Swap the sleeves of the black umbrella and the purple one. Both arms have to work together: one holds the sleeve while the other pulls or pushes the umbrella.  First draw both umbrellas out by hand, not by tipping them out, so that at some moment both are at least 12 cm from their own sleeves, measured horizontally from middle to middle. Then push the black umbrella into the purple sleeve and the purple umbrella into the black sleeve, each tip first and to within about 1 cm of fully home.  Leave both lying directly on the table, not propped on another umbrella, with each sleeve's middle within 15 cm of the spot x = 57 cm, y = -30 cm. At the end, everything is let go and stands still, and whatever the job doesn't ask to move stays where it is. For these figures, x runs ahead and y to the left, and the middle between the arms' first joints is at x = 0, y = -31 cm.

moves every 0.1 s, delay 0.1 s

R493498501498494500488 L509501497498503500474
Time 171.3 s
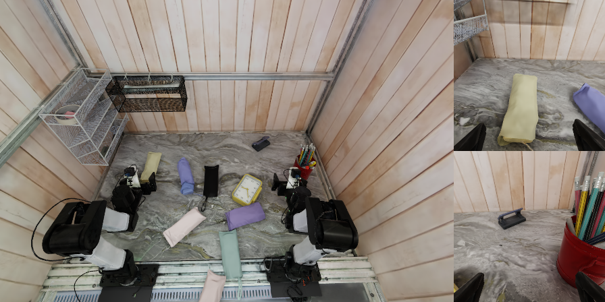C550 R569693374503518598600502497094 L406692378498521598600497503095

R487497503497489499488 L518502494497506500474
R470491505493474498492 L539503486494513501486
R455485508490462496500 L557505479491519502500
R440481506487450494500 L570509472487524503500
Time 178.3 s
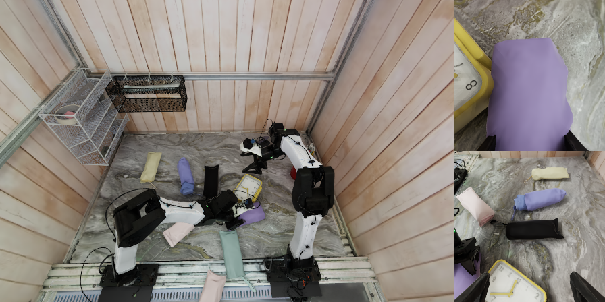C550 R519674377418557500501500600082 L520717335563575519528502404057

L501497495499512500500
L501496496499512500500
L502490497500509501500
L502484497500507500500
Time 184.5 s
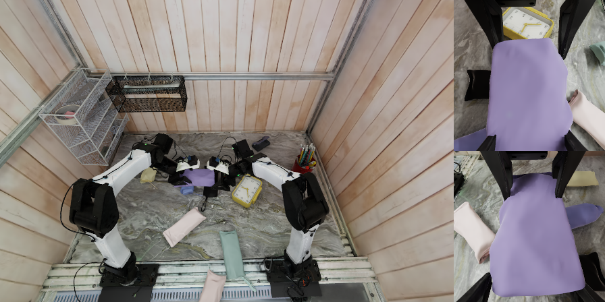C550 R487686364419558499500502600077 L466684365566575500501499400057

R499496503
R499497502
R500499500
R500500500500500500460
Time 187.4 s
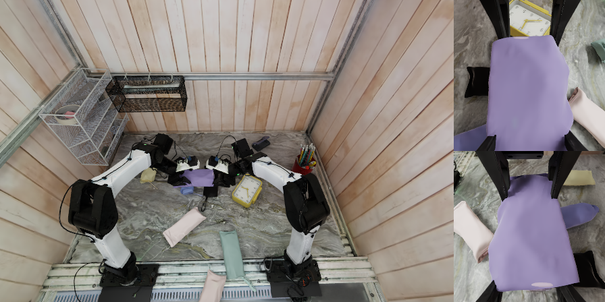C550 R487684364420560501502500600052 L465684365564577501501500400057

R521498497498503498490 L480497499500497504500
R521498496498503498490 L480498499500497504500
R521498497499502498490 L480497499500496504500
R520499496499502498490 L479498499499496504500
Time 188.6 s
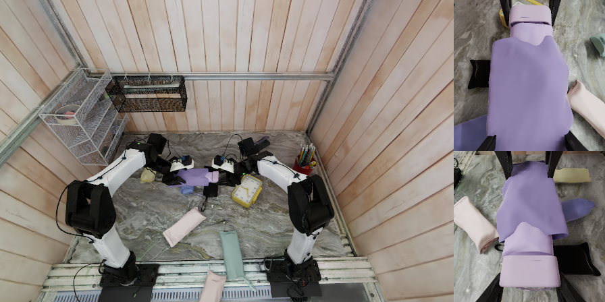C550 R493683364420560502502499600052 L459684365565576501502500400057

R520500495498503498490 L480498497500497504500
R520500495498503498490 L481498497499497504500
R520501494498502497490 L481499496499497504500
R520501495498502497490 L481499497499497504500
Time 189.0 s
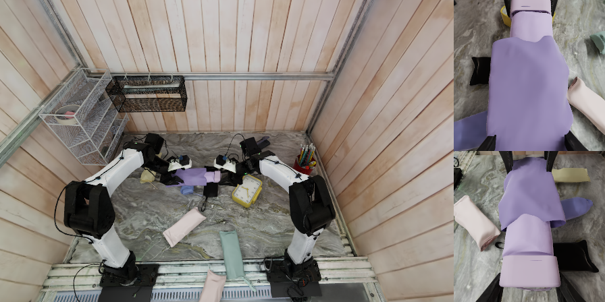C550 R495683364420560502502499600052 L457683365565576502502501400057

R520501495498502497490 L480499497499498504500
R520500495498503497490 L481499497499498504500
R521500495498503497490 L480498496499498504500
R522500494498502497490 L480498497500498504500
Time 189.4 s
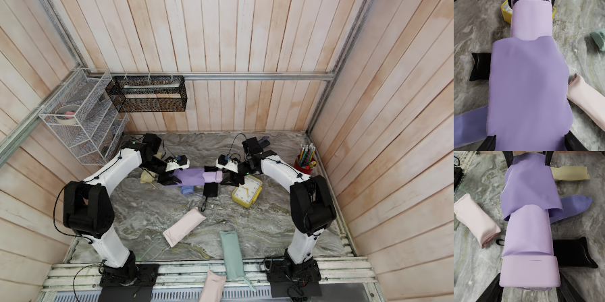C550 R497683364420560502503500600052 L455684365564577502503500400057

R523500494499502498490 L479498496500498504500
R522499493 L479497496500499503500
R519498492 L483497495
R512492491 L487498494
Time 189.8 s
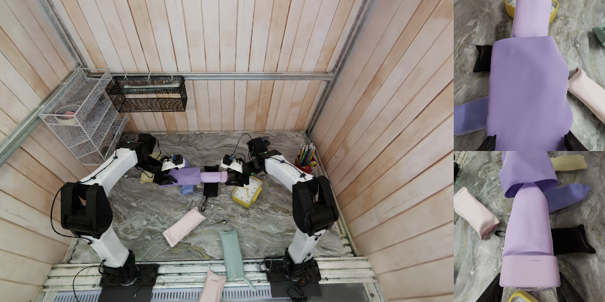C550 R503686365423564503507503600052 L449683366563577504505501400057

R506488491502498502490 L492499494
R503487491502497503490 L494499495
R501487492502497503490 L495499495
R501487493502498504490 L495499496
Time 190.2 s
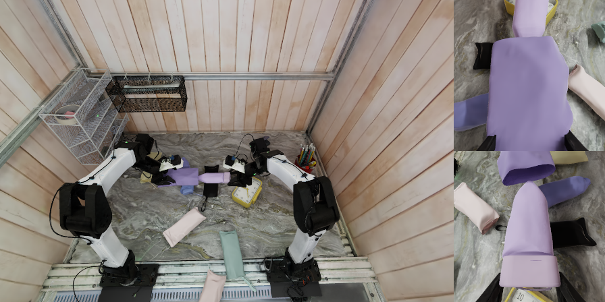C550 R505686364424565503506503600052 L449683365563578503504501400057

R501487494502498504490 L495498496
R501486494503498504490 L495498496
R499488494502498504490 L495498497
R499492494501498503490 L496498498
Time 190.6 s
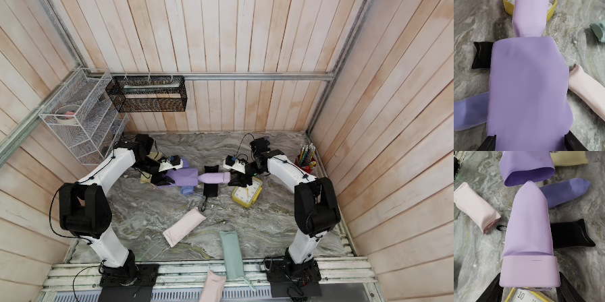C550 R505684364423564504506500600052 L448683364563578503504500400057

R499497496499499503490 L498499499
R499500497
hold
hold
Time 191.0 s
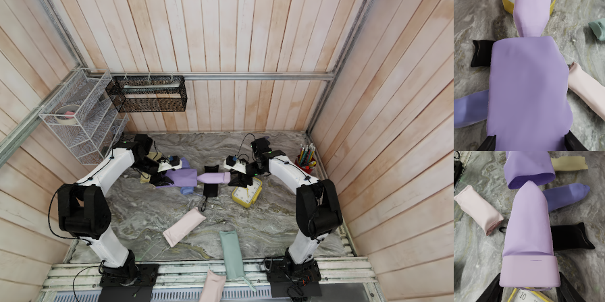C550 R505683363422562503505501600052 L447683364562579503504500400057

hold
hold
hold
hold
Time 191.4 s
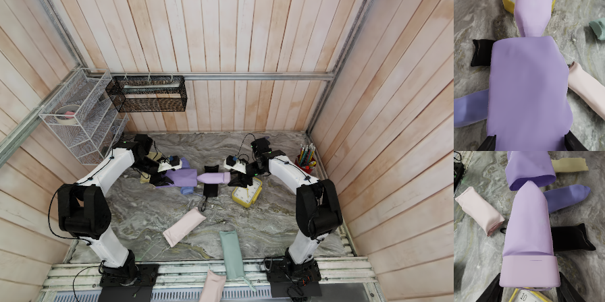C550 R505683362421562503504501600052 L447683364562579503504500400057

R505501494500501500490
R510502488500503500490
R522503472501506501490 L504501509500497500500
R530501462503509502490 L507502516500493500500
R536501454504512502490 L515506536500485500500
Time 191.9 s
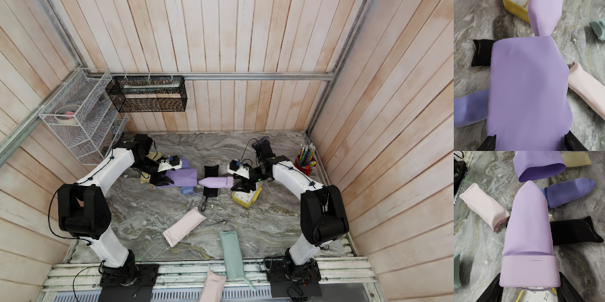C550 R511685353422562506509503600052 L447683365562579505506501400057

R536502454504513503490 L521511551499478500500
R532504460504512503490 L528515566498472500500
R529507464502511502490 L530519575498468500500
R521514475501508502490 L530519579498464499500
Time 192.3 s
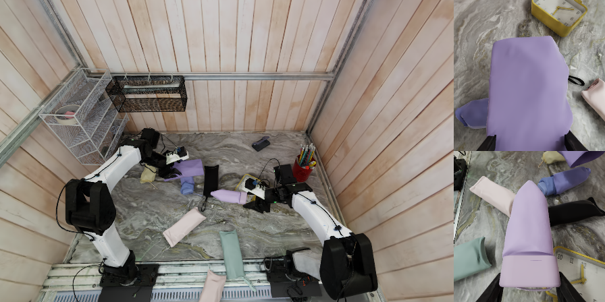C550 R523686337422559520523497597052 L455684380559579517526501403057

R515520481499505501490 L529518581499463499500
R507531490 L528516582500462498500
R503537497 L528516583500461498500
R500539502 L527517580500462498500
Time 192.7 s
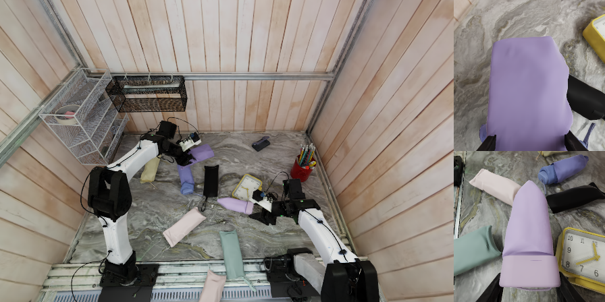C550 R526694330422559522528501596052 L465688402550579534555501417057

R500539506503500500490 L525518577500463498500
R499537509505500500490 L520520566499466499500
R499536511506500500490 L516522556499469499500
R500531511506500500490 L509530538497475500500
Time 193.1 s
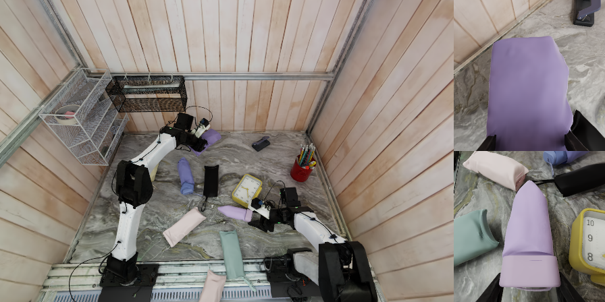C550 R527708329422560520528504596052 L475689425539577551577502437057

R500527511507500500490 L504539526496480501500
R500518511507500500490 L499550513495487501500
R499512509507500500490 L498556508496491501500
R499505508506500500490 L499558506498494501500
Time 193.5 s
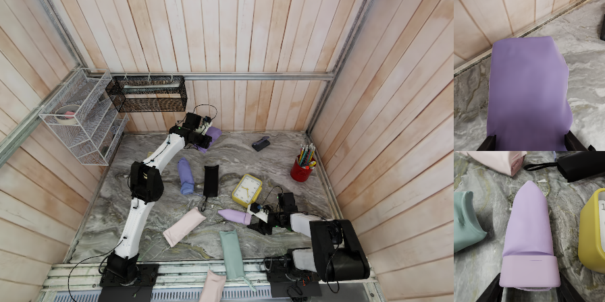C550 R527716330422559522528502596052 L476697429532579552585500447057

R500503506504500500490 L500558507500496500500
R500503504 L502551509502497500500
R500504502 L503547509503497499500
R500504501 L503539509503497499500
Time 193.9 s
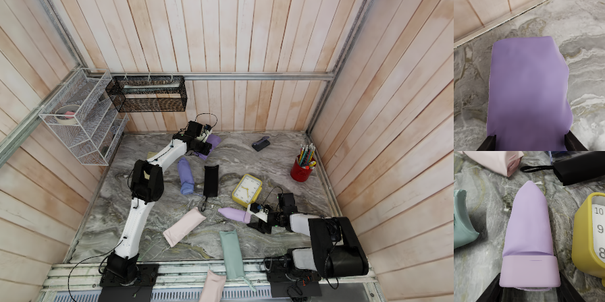C550 R526715331422558524528498596052 L475709428531580551586500449057

R500504500 L503534508502497499500
R500503500 L503527507502497500500
L502523505
L501522503
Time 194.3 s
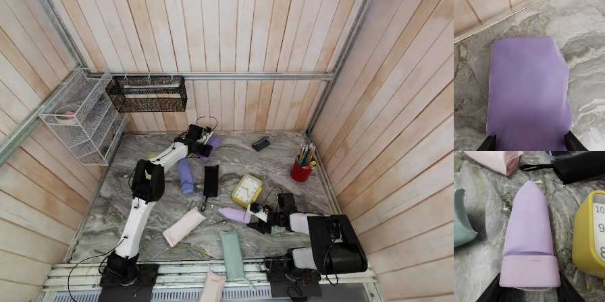C550 R526716331422558524528498596052 L475712430531579553586500449057

L501523502
L501523501
L501523501
L501522500
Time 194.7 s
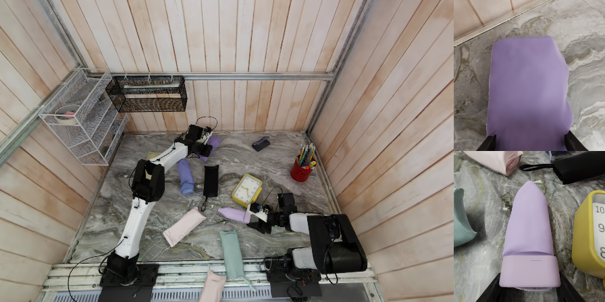C550 R526716332422558524528498596052 L475714430531578554587501450057

L501516500
L500507501
L499504499
L499504499
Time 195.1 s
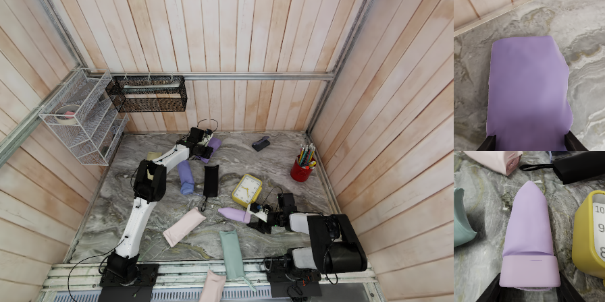C550 R526716332422558524528498596052 L476717431530578555587501451057

L499504499
L499504499
L499504499
L499504499
L499503499
L499503499
L499503499
L500503499
L499503499
L499503499
L500503499
L500503499
L499503499
L499502498
L499502498
R500500500500500500529 L499502498499501500523
R500500500500500500529 L499503498499501500523
R500500500500500500525 L500500499500500500514
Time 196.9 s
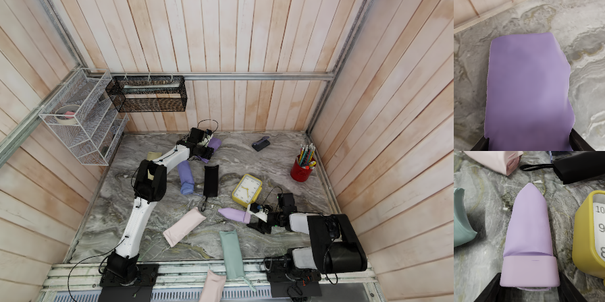C550 R526716331422558524528498596067 L476718431530579554587501451072

L500497499
R501501500 L499497499
R501502500 L499497499
R503496500 L498491498
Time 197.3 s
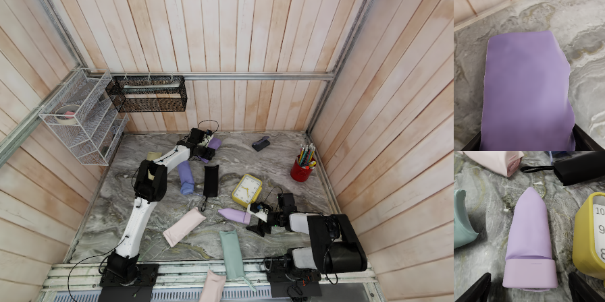C550 R526716331421557524528498596079 L476718431530578555587501451079

R505491501 L498485496
R508479500 L497472493
R509468501 L495459490
R509464498 L495451490
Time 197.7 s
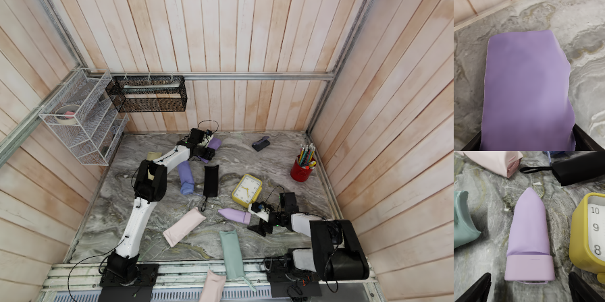C550 R528711332422557526529496596079 L475718429529580552587501451079

R507467492497498500500 L496443494
R504482488494498500500 L500444501505500497500
R501492489494498500500 L503445506508500496500
R500498491495499500500 L505448510509500496500
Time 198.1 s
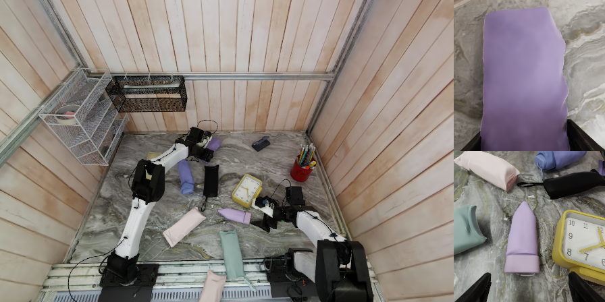C550 R530704332422558525528496596079 L473717424526585546587500451079

R500497496 L506448512511500495500
R500496499 L506447514511500495500
R500495500 L507447515512500495500
R500495502 L507450514511500495500
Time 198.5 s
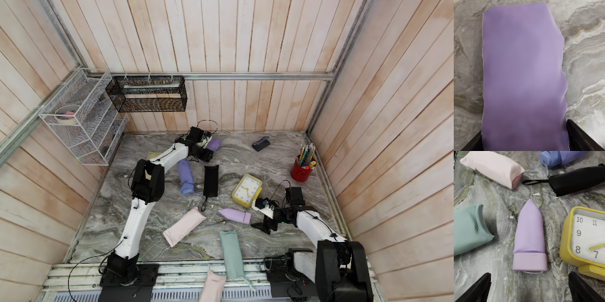C550 R530704330422558523528499596079 L473715424526585546587500451079

R500496502 L505461511509500496500
R500498502 L503479507506500497500
L501498503
L501510499
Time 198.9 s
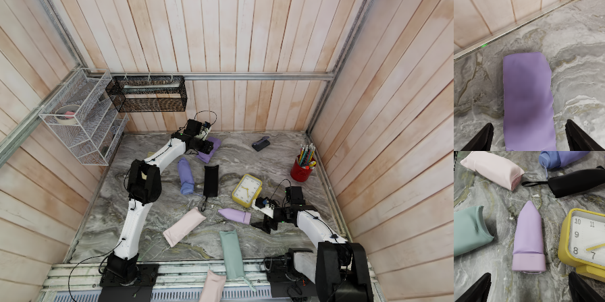C550 R530703331422558524528498596079 L475701428530578556587501451079

L500513497
L500513497497501501500
L499512497497500501500
L500511498
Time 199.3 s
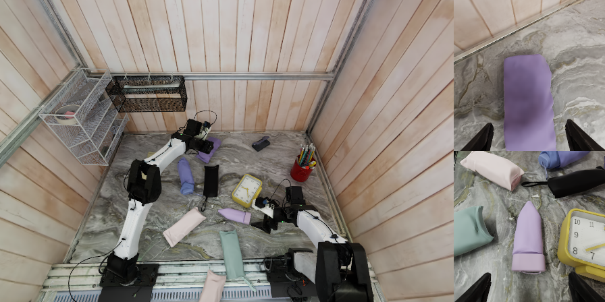C550 R530703331422558524528498596079 L475701428530577556587501451079

L500511498
L499511498
L499510498
L500510498
R500493500 L500505491496499502500
R500486500 L501498485494497502500
R490477505 L503495466487490505500
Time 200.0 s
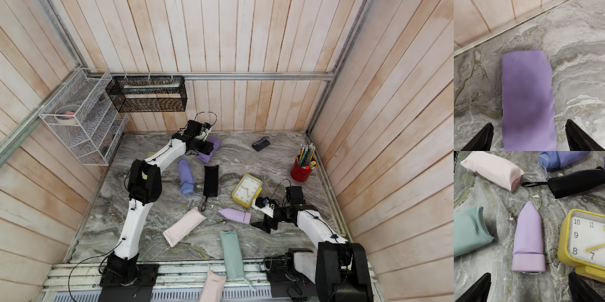C550 R530702331422558524528498596079 L474703427529579553587501451079

R480473508499501499500 L506493449482483508500
R463468514497503500500 L511490430476477510500
R454465521496507499500 L512483420473472511500
R451463528497511499500 L506480418472469510500
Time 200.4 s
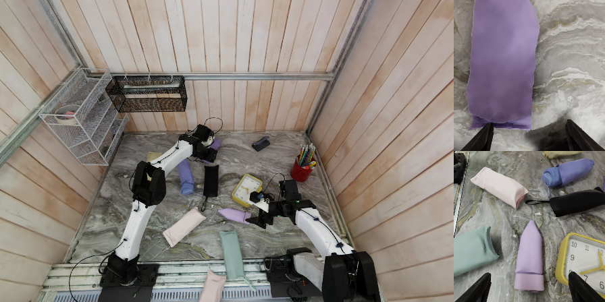C550 R519691332420557519522498598079 L481707408516593535594497465079

R452461534498515500500 L498487418470467510500
R464471532498516500500 L489501430472471510500
R474480528499515500500 L485509442475476510500
R488491521500512499500 L483507463483484508500
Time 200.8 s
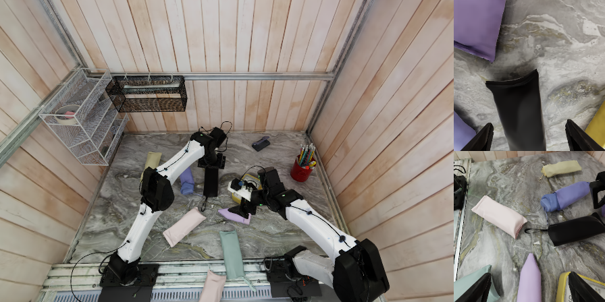C550 R505680338421557522528501596079 L485703387504599514599497490079

R496496516501509499500 L487501478490490505500
R500498513502507499500 L491495489496495503500
R500498511503505500500 L494494494498497502500
R499497511503505500500 L495493496
